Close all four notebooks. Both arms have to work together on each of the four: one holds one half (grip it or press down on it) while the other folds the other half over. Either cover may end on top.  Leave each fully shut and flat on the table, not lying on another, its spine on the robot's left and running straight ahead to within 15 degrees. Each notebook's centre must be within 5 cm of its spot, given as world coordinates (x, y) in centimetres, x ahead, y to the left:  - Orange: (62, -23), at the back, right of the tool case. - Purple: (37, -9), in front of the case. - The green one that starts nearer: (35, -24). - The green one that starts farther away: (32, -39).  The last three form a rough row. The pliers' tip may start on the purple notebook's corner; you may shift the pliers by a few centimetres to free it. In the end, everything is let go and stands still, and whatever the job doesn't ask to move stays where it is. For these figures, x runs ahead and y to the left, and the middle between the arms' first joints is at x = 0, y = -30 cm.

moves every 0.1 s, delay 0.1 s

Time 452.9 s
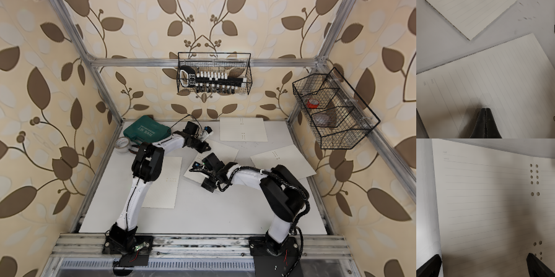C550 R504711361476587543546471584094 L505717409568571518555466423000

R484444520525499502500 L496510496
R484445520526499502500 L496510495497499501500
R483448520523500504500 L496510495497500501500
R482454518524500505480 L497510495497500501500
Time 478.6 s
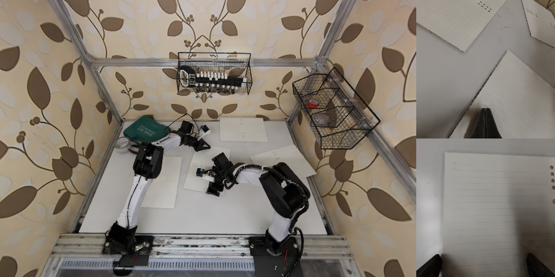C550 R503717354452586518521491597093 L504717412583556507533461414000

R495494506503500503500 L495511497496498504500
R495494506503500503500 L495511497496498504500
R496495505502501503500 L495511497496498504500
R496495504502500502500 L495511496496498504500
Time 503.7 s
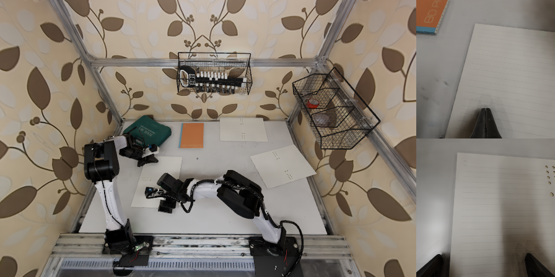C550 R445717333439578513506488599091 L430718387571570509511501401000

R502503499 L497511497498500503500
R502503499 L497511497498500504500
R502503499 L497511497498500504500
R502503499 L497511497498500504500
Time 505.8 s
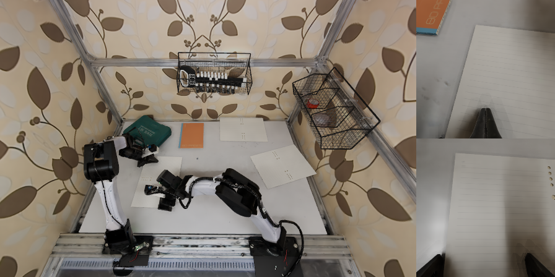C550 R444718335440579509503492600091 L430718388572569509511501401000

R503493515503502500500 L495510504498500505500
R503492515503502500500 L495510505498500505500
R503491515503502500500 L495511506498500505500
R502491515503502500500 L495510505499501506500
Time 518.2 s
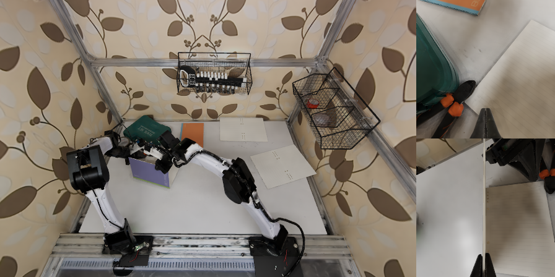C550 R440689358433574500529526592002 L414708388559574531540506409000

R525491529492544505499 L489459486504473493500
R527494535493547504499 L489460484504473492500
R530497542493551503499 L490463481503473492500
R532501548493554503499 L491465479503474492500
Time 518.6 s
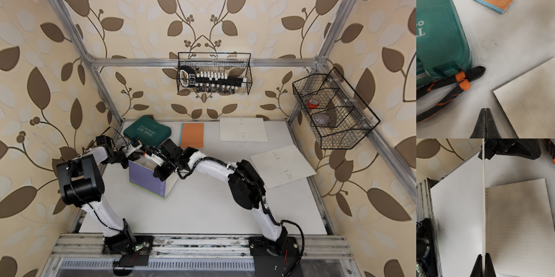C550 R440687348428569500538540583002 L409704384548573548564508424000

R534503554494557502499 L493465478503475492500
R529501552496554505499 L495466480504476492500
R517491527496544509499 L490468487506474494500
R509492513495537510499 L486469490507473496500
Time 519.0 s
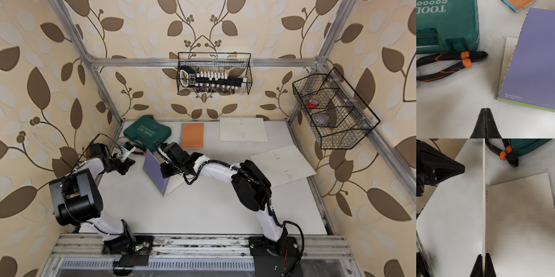C550 R447692359433569526569546556002 L406701375537573557582503443000

R501493507495534511499 L484469490508473497500
R497494505496532512499 L484469491509473497500
R495495506496531513499 L483469490509473498500
R495497508497531514499 L483470490508473498500
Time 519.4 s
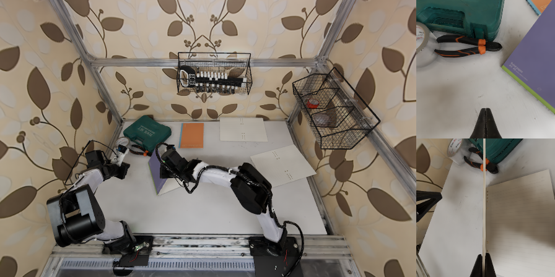C550 R447693359437566541578554532002 L401699369522573565594502467000

R493499509497530515499 L482471489508473498500
R492504506498527514499 L483472489509473498500
R493506503498525514499 L484473488509474498500
R493504500498520513499 L489472491509479498500
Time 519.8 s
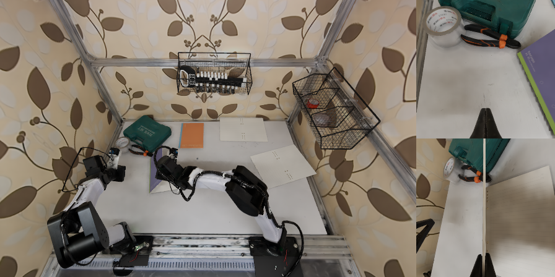C550 R444695360442561554577563512002 L396696363504572569600502493000

R494501498499515513499 L493472495510484498500
R497500499499510513499 L499476499509492498500
R499500499500506513499 L504480502508497498500
R502501500500504512514 L505480504508500499500
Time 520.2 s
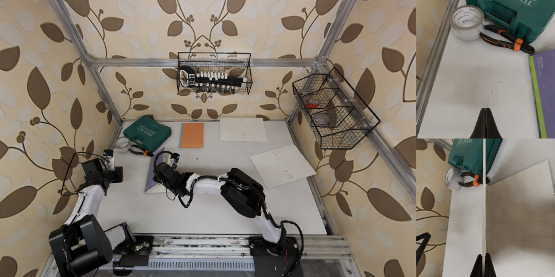C550 R442697359442556560571571502002 L393694361493570571600501509000

R504501500499503510505 L506481504508501499500
R505500500499503508506 L505480504508501500500
R504497500499502507500 L505480504508501500500
R503493500500502507517 L505479505508502500500
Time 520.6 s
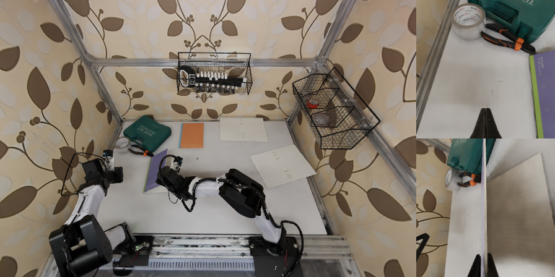C550 R444701358440553560567575500008 L393694360493571570599500510000

R502492501500501506513 L505479505508502500500
R506495501501501506516 L505481505507502500500
R510499502501501506510 L505487504505502499500
R517508501500501504510 L504492504504502499500
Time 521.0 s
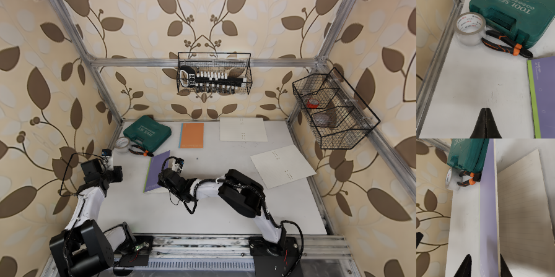C550 R445703357439551560565576500029 L394691361492567574599501510000

R519510503500501503505 L502494504
R512501503501501504500 L501495503
R512495503501501504500 L500497502
R513491502502501503500 L499497501
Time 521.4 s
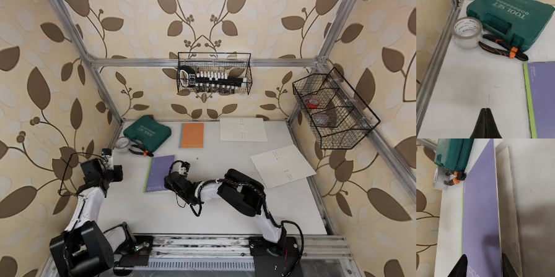C550 R451711357440553559566575499036 L395690361494566575600499509000

R513490502 L499498501
R513482503502501503500
R509471504502501505500
R509468504503500505500
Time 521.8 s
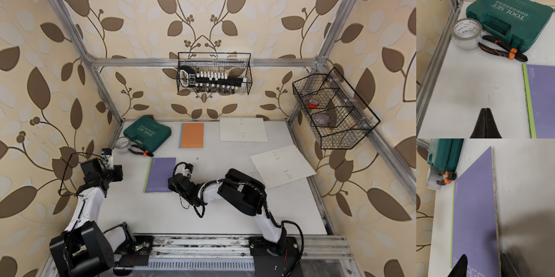C550 R455714357441555559567574497036 L395690361494565576600499509000

R508471503502500504500
R507478502502500502500
R507482501
R508483500
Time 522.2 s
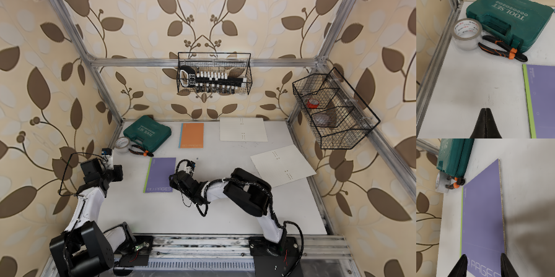C550 R457709357439552560565576499036 L395690362494565576600499509000

R510482501
R510482501
R508484501
R506488500
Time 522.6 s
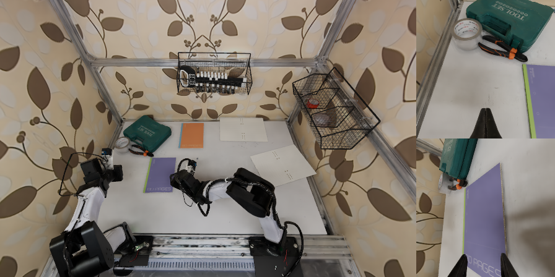C550 R459706357439552560564577499036 L395690362494565576600499509000

R505491500
R505491500
R505491500
R504491500
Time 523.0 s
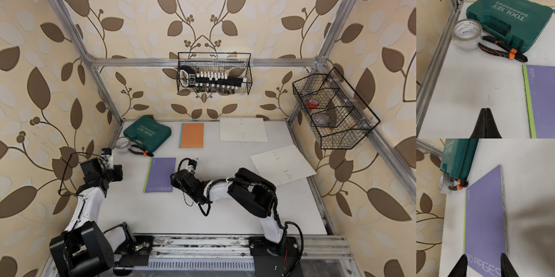C550 R459705357439552560564577499036 L395689362494565576600499509000

R502494501
hold
R501502500
R501502500
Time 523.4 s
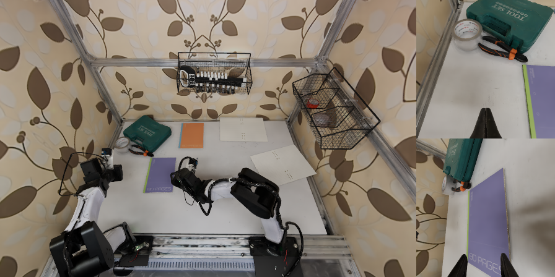C550 R460703358439551560564577499036 L395689362494565576600499509000

hold
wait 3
R509503500500499497500 L508503499496502497500
R519506499500497493500 L517506497493505494500
R532506500501496489510 L527507498491509491500
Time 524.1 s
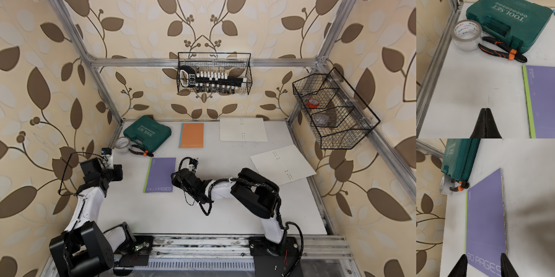C550 R461705357440553560566576499036 L395688362495565576600499508000

R539503501502495487510 L534512498488511488500
R538501501502495488506 L536514498487511486500
R538502501501495487507 L536512498487512486500
R539504500501494487507 L536510498488512486500
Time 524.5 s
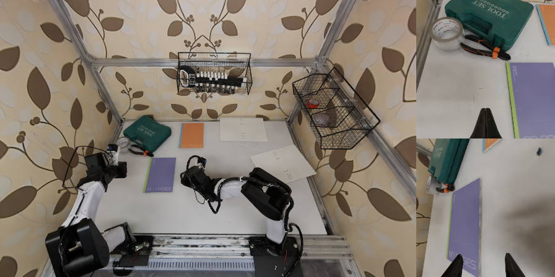C550 R474705359445559560574567502048 L403688364507570571600493498000

R542506499500494486500 L537509499488512486500
R529505498500495490500 L529509496490509489500
R529504498500494490507 L529509496490509489500
R532505498499494489507 L530508497489510489500
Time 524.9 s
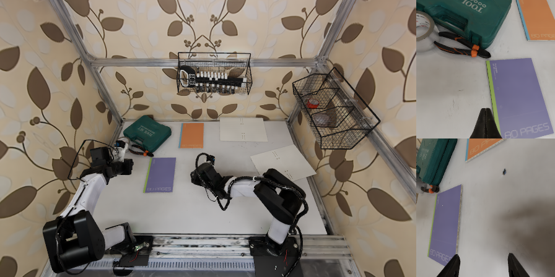C550 R487706360451564559581558504054 L411688366520573565598484488000

R540505498499494488500 L535507500488512487500
R529503500499495491500 L527507497490509489500
R528504498499494491507 L528508495489509489500
R531506497498493489507 L531507495489510489500
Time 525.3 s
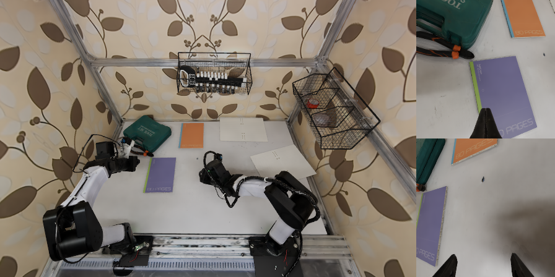C550 R499706361456568558586550506061 L419687368531575559595476480000

R540506497498493488500 L536506498488512487500
R544504499498493487507 L537506498487513487500
R543504499498492487507 L537506497486513486500
R541506497498491487500 L537506496486513486500
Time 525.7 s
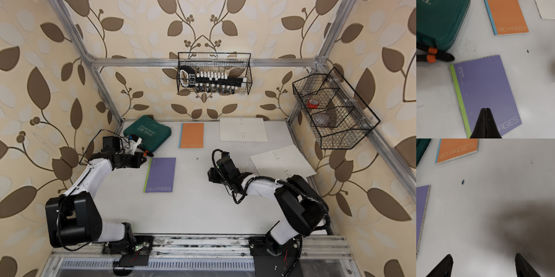C550 R512706363462573557591540509070 L427687371543575550590467471000

R542507496497491487508 L537506495486513486500
R542507496497491487508 L537506494486513486500
R541505497497491488500 L537505493486514487500
R540504498497491488508 L536505494486513487500
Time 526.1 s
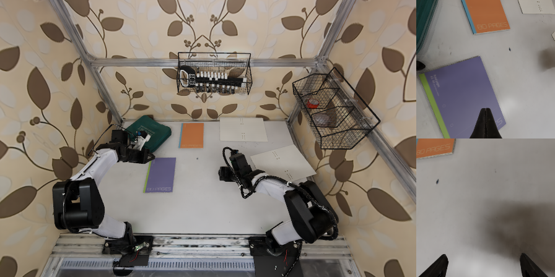C550 R527707364469578555595529512079 L437687374556574537582456464000

R540504499497491488508 L535505495486513488500
R539503500497491489500 L534505495486513488500
R524502499497492492500 L524505492489510491500
R523498502498492493506 L523506492489510491500
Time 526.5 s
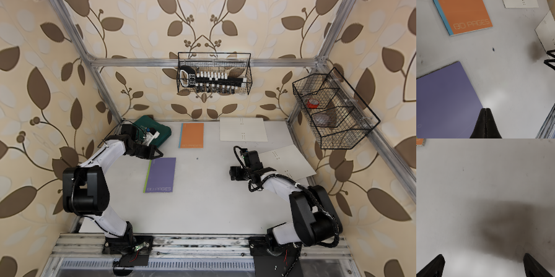C550 R542708365477582552597517515087 L446686377566571525574447459000

R527495505499493493506 L523506493489510491500
R534493510500493492500 L528506497489511491500
R525493509500495494500 L522507493490509492500
R523494508500493493500 L517507491490507493500
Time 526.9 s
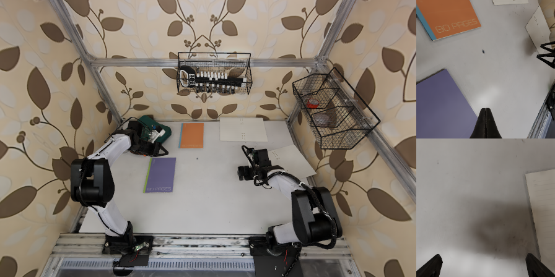C550 R553708366483585550598509517093 L453686380571569517567441455000

R527495509499492493500 L513506491491506494500
R535496510498492491500 L514506494492506495500
R527498509498494494500 L511507492492505495500
R521501507497493494500 L509507490492504496500
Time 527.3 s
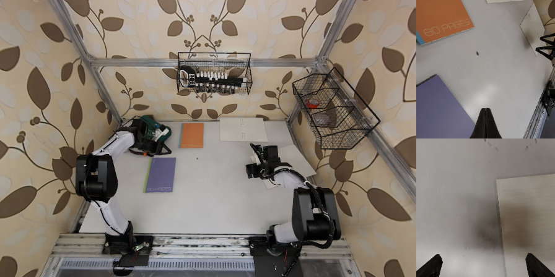C550 R565706369489585551598500521093 L456686381573567513564439453000

R518503506496493495500 L506507489492503496500
R519501508496493495500 L505507489493503497500
R519500508497495496500 L505507489493503497500
R514501506497495497500 L505508489493502497500
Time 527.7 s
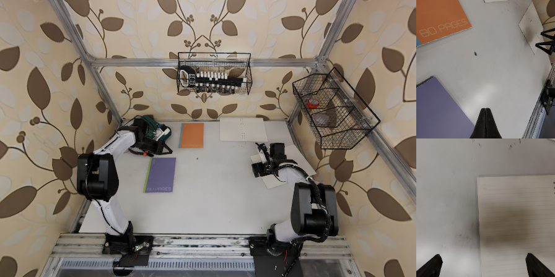C550 R572706371494587549597493525093 L456686381574567511563438453000

R508502504497496498500 L504507491494502497500
R505502504497496499500 L502504493496501498500
R505502505498496499500 L501503495497501499500
R507501506498497499500 L500502497
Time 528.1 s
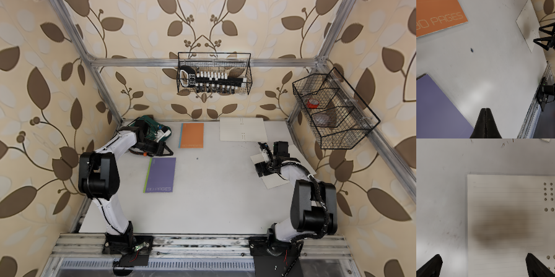C550 R576706371496588547595490528093 L457687379576565507561435454000

R507501506498497499500 L500502499
R506501506498498499500
R505501505498498500500
R503502504
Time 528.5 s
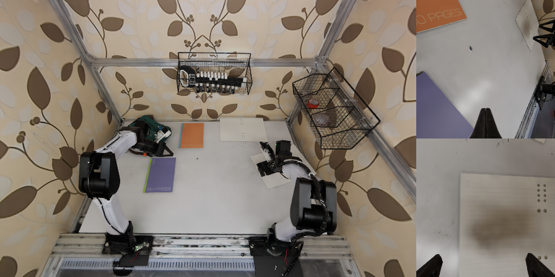C550 R579706372497588547595487530093 L458688379576565506560434455000

R501502504
R499502504
R498502503
R498501504
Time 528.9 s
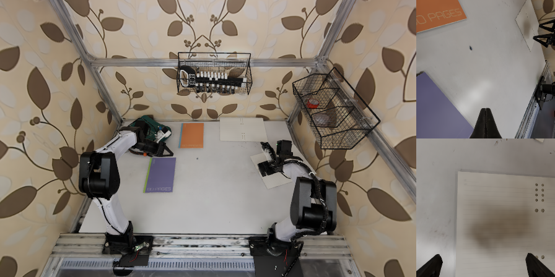C550 R580706372497588547594487531093 L458688379576565506560434455000

R498501504
R498501503
R498501501
R498501500
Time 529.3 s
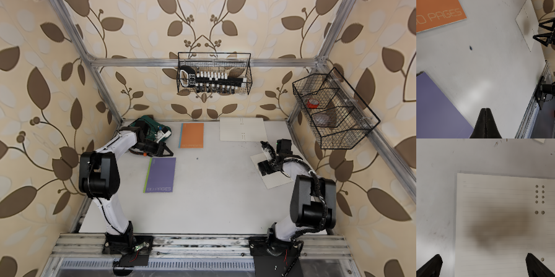C550 R580706373497589546594487531093 L458688379576565506560434455000

hold
hold
hold
hold
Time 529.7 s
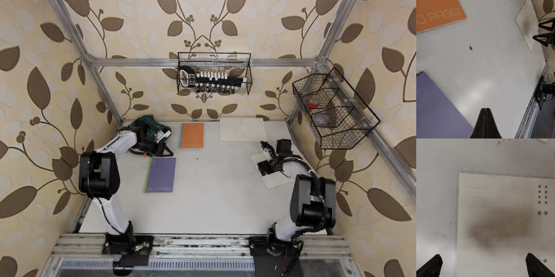C550 R579707373496589545594489532093 L458688379576565506560434455000

R500504499
R500507498
R500515496500502500500
R500523494500503500500
R500528492499504500500
R500527493500504499500
R501521498502503499500
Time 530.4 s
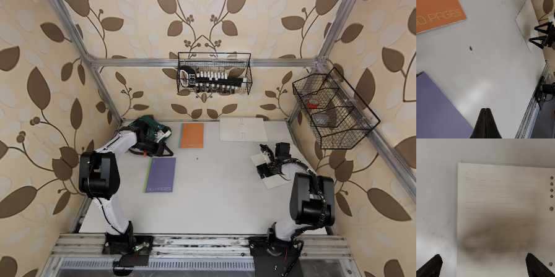C550 R579712371495590544595490530093 L458688379576565506560434455000

R502517500502502498500
R503512501502502498500
R502510500502501498500
R502507499
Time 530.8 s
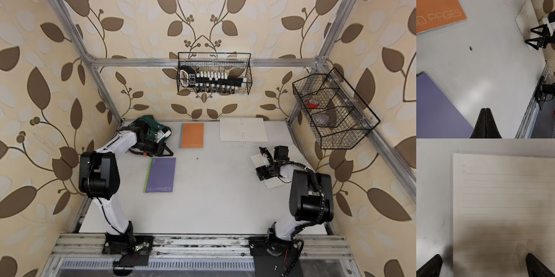C550 R579717371496589545595490529093 L458688379576565506560434455000

R501506498
R501506497
R501506496
R501506496
